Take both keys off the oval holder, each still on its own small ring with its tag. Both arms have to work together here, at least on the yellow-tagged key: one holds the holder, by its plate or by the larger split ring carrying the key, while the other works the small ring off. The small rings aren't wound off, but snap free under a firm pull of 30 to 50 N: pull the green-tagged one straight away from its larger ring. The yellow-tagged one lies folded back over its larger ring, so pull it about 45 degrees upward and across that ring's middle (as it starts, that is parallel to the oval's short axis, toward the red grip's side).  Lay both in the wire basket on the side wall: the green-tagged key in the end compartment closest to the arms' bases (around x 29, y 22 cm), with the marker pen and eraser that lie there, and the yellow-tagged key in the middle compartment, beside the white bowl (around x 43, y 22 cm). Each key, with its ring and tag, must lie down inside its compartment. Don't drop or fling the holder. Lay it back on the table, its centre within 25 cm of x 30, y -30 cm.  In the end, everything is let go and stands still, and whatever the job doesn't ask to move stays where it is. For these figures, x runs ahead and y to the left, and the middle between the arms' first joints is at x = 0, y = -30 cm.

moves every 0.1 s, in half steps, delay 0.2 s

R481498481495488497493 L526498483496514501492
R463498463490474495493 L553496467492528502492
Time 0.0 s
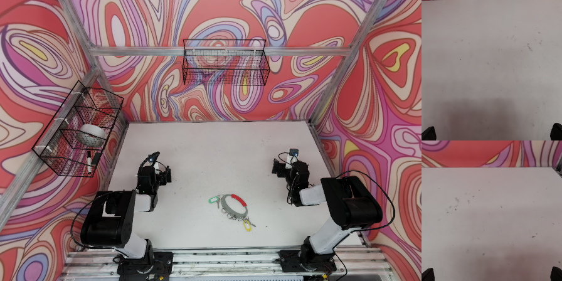C551 R590704384507535594600497493096 L435707374491548587600505507096

R463494463492474494500 L553492469492528502495
R452486460494468494492 L565486465493536504491
R442492455489464493492 L569492460491542505491
R450498459489468493500 L560498463491536505495
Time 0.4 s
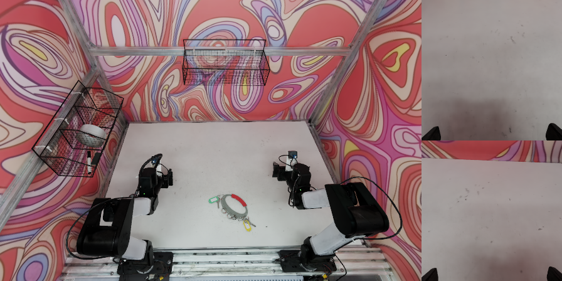C551 R587704380500538592600496501088 L440707371499550586600505498087

R447496456489466493492 L566498456489540505491
R445502450485462492492 L573500452487542506491
R455506455487468493500 L561500460491536505495
R449504451487466493492 L564502457491538505492
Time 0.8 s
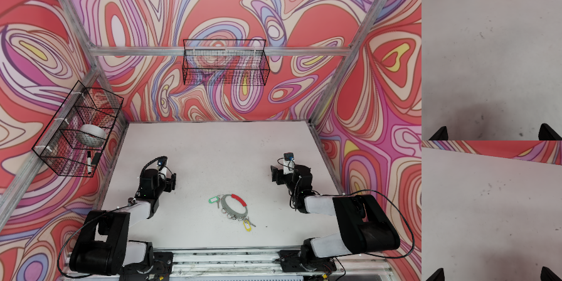C551 R580702374488542590598494516077 L449705366513554583598506481074

R445512444485462492492 L569508451487542506492
R454510452485468492500 L560506458489536505495
R450510448485464492492 L564502455491538505493
R447514443483462493492 L567502454491542505493
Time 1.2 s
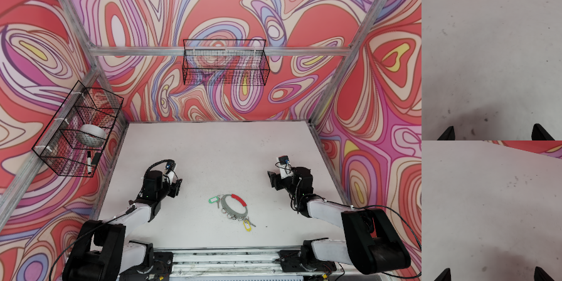C551 R573701368475547585594492532068 L459705360527558577593506463065

R454510453487468493500 L558498463495536504500
R451508450487464493495 L564498463495538504494
R448510447487462493495 L570496462495540504494
R453506456490468495500 L562492470496536501500
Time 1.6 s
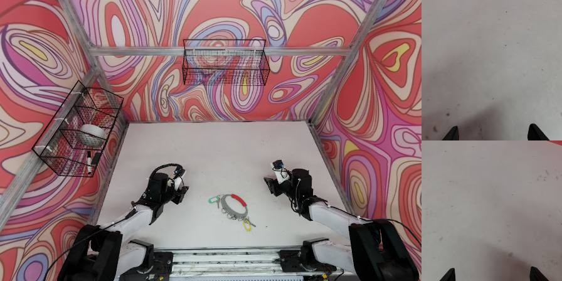C551 R567703361465554576588492546060 L468708353538564567585506447057

R450504453490466495494 L564492470496538501495
R447506450490462495494 L568496469496540501495
R456502459492468496500 L563498472496536501500
R452502458492466496495 L565502467494538502494
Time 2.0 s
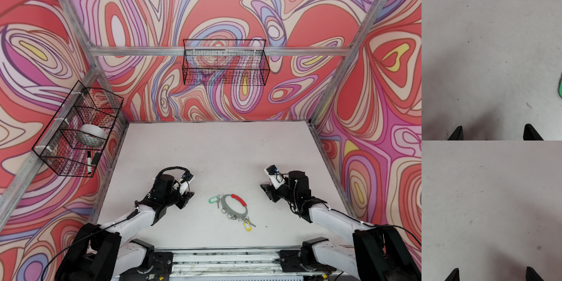C551 R561706355457559568581493558054 L475709348546567559576505435051

R448502455492462494495 L568502464494540502494
R453498462495466497500 L562498470496536499500
R455498464493468498494 L560500471496536499495
R457502463493470498494 L556500472496532499495
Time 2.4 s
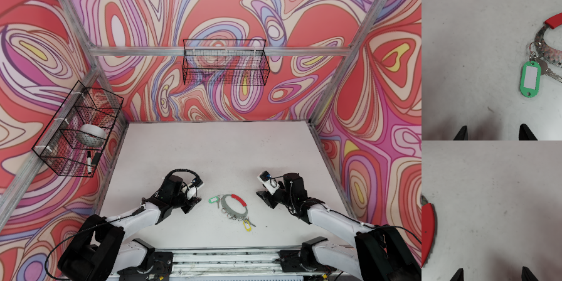C551 R554709347447565555569495572047 L486712341555571544560502420043

R455502464491470497500 L560500471496534499500
R466500471493476498500 L547496477497528499500
R470500476493478498495 L531490491499518498500
R472500477496480499495 L518486497501510497500
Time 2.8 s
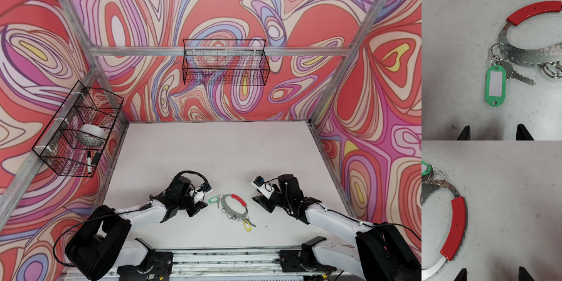C551 R548711341442568545559496581041 L493715336560573533548500412039

R472500477494480500500 L515486500501508496500
R475496480496482499500 L513488500501506496500
R476496484496484499500 L513488500501506496500
R476494484496484501500 L511488501501506497500
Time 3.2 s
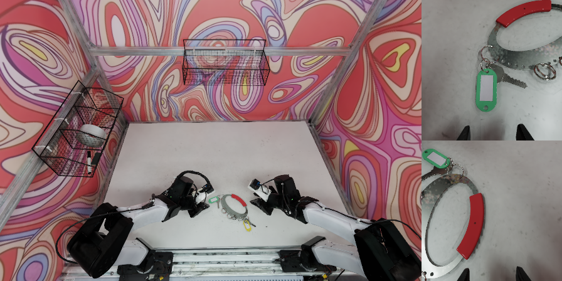C551 R545712338440571538552498585037 L495715335561573530545499411039

R478496484496484501500 L511488501501506497500
R478496484496484501500 L508492500
R482494489496488501500 L503498497
R485492492499490503500
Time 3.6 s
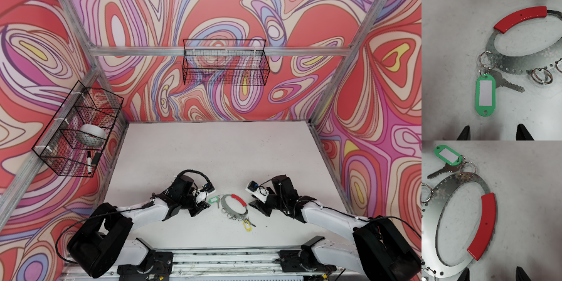C551 R543713336439572534548499588037 L496713336563572530543500410039

R488490495499492503500
R488490495499494503500
R488490495499494503500
R491490497499494503500
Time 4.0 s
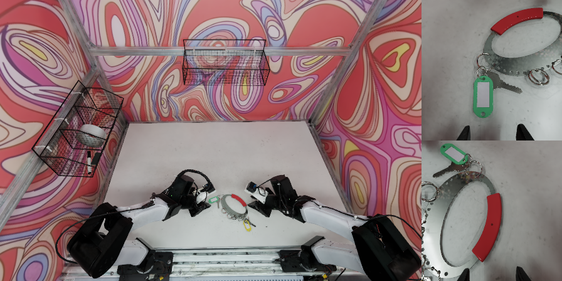C551 R542713335439572532546499589037 L496713335563572529542499409039

R493492498
R495494497
hold
hold
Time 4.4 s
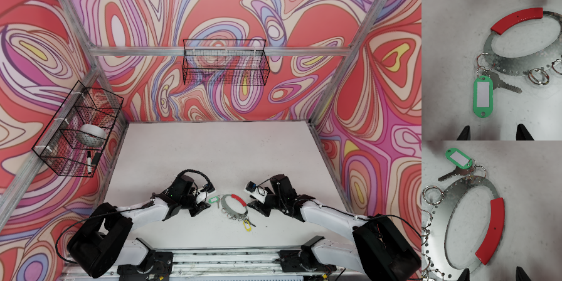C551 R541712335437572531544500590037 L496713335563572529542499409039

hold
hold
hold
R476512516 L510512512
